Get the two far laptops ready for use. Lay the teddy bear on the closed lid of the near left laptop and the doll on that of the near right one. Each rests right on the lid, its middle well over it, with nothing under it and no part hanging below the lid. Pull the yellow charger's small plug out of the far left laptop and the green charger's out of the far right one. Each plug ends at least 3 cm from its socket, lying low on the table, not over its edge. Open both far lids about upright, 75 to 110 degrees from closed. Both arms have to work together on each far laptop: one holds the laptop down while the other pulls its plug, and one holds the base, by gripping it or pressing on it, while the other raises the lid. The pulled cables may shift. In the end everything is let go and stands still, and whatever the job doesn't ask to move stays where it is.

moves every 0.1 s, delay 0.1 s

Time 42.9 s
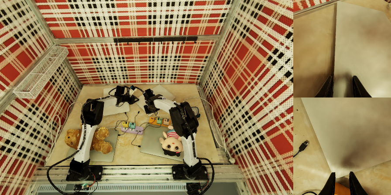C550 R504701388490594533594497535025 L477707424572556541560478423033

R510495505505493496500 L495509498497498501500
R509494506505493497500 L495509498497498501500
R509495504505493497500 L495509498497499501500
R506495504505495498500 L495509498497499501500
R503495505504497499500 L495508498497499501500
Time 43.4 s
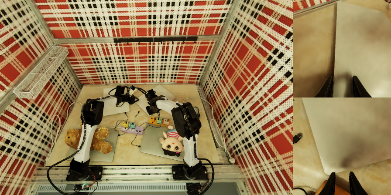C550 R508701387491593535590492544025 L477707424572556541560478423033

R500495506503499500500 L495508498498499502500
R500495505 L496508498498498502500
R500496505 L495508498498498502500
R500496505 L495508498498498502500
R500496505 L495509498497498502500
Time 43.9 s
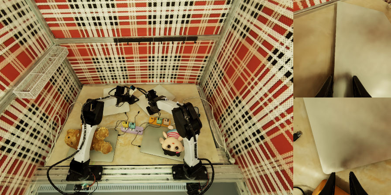C550 R508701388491593536588491546025 L477707424573555541560478423033

R500496504 L495509498497498502500
R500496503 L495509498497498502500
R499497502 L495508498498498502500
R499497502 L495508498498498502500
R499497502 L495509498497498502500
R499498501 L495509498497498502500
R499498501 L495509498497498502500
R499498501 L495508498497498502500
L495508498498498502500
L495508498498498502500
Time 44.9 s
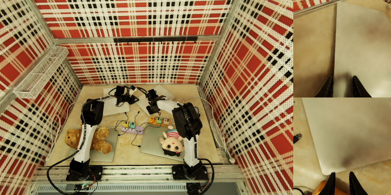C550 R508700389491592537589490545025 L477707424573555541560478423033

L495508498498498502500
L495509498497498502500
L495509498497498502500
R500505501500500500474 L498507497498498501500
R500509502500501500474 L500506497498498501500
R500512502500501499490 L502506495498498501492
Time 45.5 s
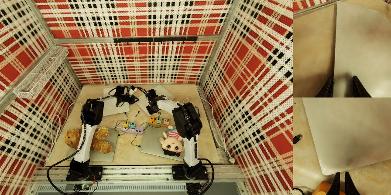C550 R508699389491592538589490545005 L477707424573555541560478423033

R501517501 L501506495497499501492
R501521499 L501506494497499501493
R501525497 L504505491497501501500
R502528495496500499500 L505505491497502501500
R503531493495500498500 L506504490497503500500
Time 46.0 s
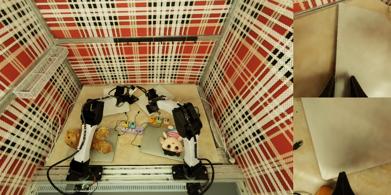C550 R508699392490590542589490544000 L477706425573554542561477424025

R504532491494500498500 L509504487497504500500
R504533490494500497500 L512504485496505500500
R505533488493500497500 L512502486497504499500
R505533488492500497500 L512500487498505499500
R505532488492500497500 L511498489499504499500
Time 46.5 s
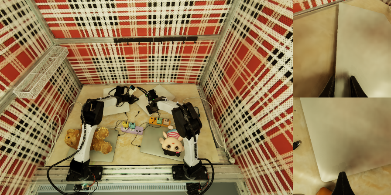C550 R508700391490590542589490544000 L477706425573554542561477424025

R505531487492500497500 L511496491499504499500
R505531487492500497500 L511494492500504499500
R505529487492500497500 L509493493500503499500
R505529488492500497500 L507492496501502499500
R505529488492500497500 L507492496
R505529488492500497500 L507492496
R505528488493500497500 L507492495
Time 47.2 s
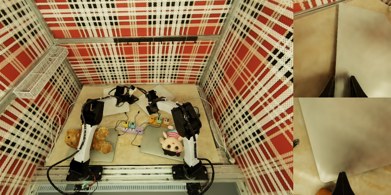C550 R508702391490591541589490544000 L477706425573554542561477424025

R505524489493500497500 L507492496
R503514492496500499500 L507492496
R501508496 L507492496
R501508496 L507492496
R502508496 L507492496
R502508496 L507493496
R502508496 L506493496
R502508496 L506493496
R502508496 L506493496
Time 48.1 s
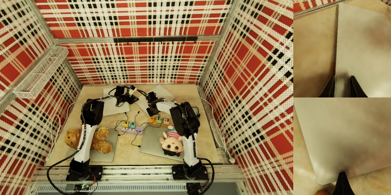C550 R509706389492593537589490545000 L477706425572555542561477424025

R501508496 L506493496
R501508496 L506493496
R502508496 L506493497501503498500
R502508496 L505493497501503498500
R502508496 L505493497501503498500
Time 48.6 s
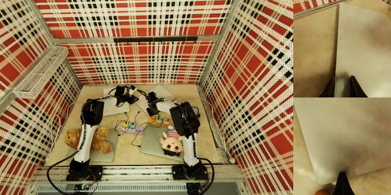C550 R509706389492592537589490545000 L477706425572555543562478425025

R502508496 L505494497501503498500
R502508496 L505494497501503498500
R502508496 L505494497500503499500
R502508496 L505494497500503499500
R502508496 L505494497501503498500
R502508496 L505493498501503498500
R503516489495500498500 L514490493501505497500
R505525483492499497500 L523487488501507496500
R506530480490499497500 L529482486501508494500
R506535477488499497500 L533477484502510493500
R505536477488498497500 L535471485503511492500
R505536477489498497500 L537466486504512491500
R504535479489498497500 L537464485504512491500
R503534480490498498500 L537462485504512492500
R503534480489498498500 L536461484503512492500
R502534480490498498500 L537460484503511491500
R502533481490498498500 L537460483502511491500
R502533481490498498500 L537461483502511491500
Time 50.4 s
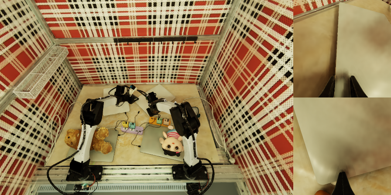C550 R509707389492592537589490545000 L477705425571555543562479424025

R502532481490498498500 L537462483502511491500
R501532482490498498500 L537463482502511491500
R501531482490498498500 L536463482501511491500
R501531483490498498500 L536464482501511491500
R501531483491498499500 L537464481501511491500
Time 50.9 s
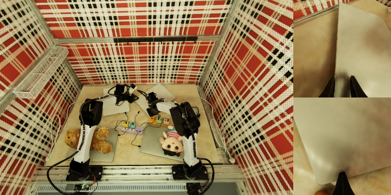C550 R509707389492592537589490545000 L477701424571555543562480424025

R500530483491498499500 L536465481500511491500
R500530484491498499500 L536465481500511491500
R500529484491498499500 L536467481500511491500
R499529484491498499500 L536467480500511492500
R499528485492498499500 L536468480499511492500
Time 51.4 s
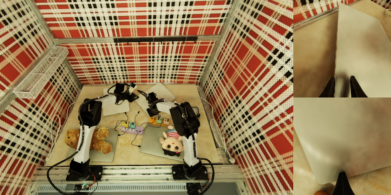C550 R509707389492593537589490545000 L478698424571555543562480424025

R499528485492498499500 L536468480499511492500
R499527486492498499500 L536469480499511492500
R499527486492498499500 L536470479499511492500
R499526486492498500500 L536471479499511492500
R498526487493498500500 L536471479499511492500
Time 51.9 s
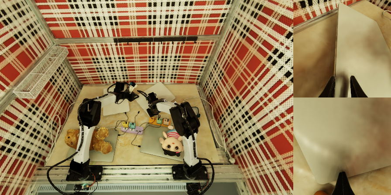C550 R509708388492593537589490545000 L478695423571556542561479424025

R498526487493498500500 L536471479499511492500
R497526487493498500500 L536472478499510492500
R497526487493498500500 L536472478499510492500
R497526488493498500500 L536471477499510492500
R497526488493498500500 L536471477498511492500
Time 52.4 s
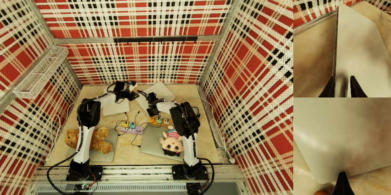C550 R509707388492593537589490545000 L479693423571556542562480424025

R497525489493498500500 L536472476498511492500
R497525489493498500500 L536473476498510492500
R497525489494498500500 L536472477498510491500
R497525490494498500500 L536472476498510491500
R496525490494498501500 L536475475497510492500
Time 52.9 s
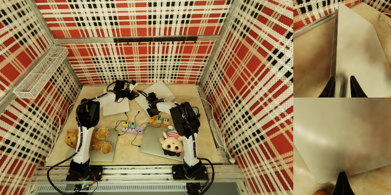C550 R509707388492593537589490544000 L479689422571556543561480424025

R496525491494498501500 L536476475497510492500
R496525491494498501500 L535478475497510492500
R495525491494498501500 L535479475497510492500
R495525491494498501500 L533482477496509493500
R495525492495498501500 L530486479496508494500
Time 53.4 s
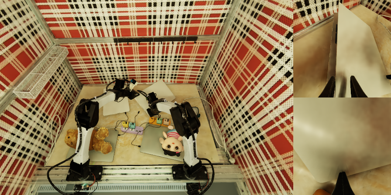C550 R510707388492593537589490544000 L480686421571556542561480424025

R495523493495498501500 L526490482496507495500
R496520494496498501500 L523492486497506495500
R496514497498499501500 L518496489497504496500
R497510498 L515499492497503497500
R497507499499499501500 L512500494497502497500
R497504498501498499500 L510502495497501498500
R496501498502496497500 L509504496497501498500
R496499497503495496500 L507506498497500498500
R497496497504494494500 L506507499497500498500
R497493497505493493500 L504509500497500499500
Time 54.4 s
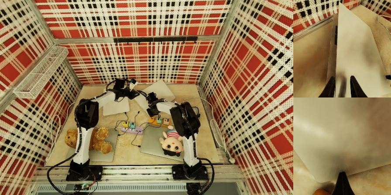C550 R510707388493592538588488545000 L480685421571556543562480424025

R497492496505493493500 L503510500497499499500
R498493496504494495500 L504510499497500498500
R499495496502496497500 L505509498497501498500
R498496496501496498500 L505509498496501498500
R498496496501497498500 L505510498496501498500
